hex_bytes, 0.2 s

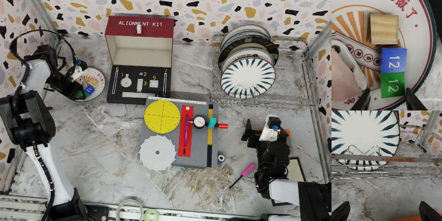R 360 799 330, 17 26 95, 99 -5 -16, 93. L -343 854 480, 28 96 9, 82 -19 -55, 48. Camera 887, 1 90 43, 100 -1 0

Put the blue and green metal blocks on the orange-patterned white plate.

8008008008008008000007D682D85F7E27DA80A7AD
